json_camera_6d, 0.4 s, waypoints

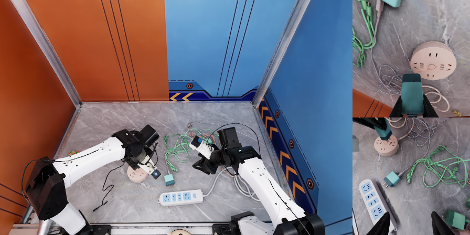R 92 180 775, -61 26 75, 47 -64 61, 57. L -153 189 827, -2 40 91, -70 64 -30, 25. Camera 875, 0 -65 -76
{"right": {"position": [0.092, 0.180, 0.775], "rotation": [-0.637, -0.720, -0.274, 0.468, -0.644, 0.606], "gripper": 0.057}, "left": {"position": [-0.153, 0.189, 0.827], "rotation": [0.712, 0.650, -0.267, -0.702, 0.644, -0.303], "gripper": 0.025}}

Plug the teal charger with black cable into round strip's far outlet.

{"right": {"position": [0.094, 0.172, 0.776], "rotation": [-0.615, -0.731, -0.295, 0.494, -0.649, 0.578], "gripper": 0.057}, "left": {"position": [-0.168, 0.201, 0.843], "rotation": [0.708, 0.689, -0.153, -0.661, 0.571, -0.486], "gripper": 0.014}}
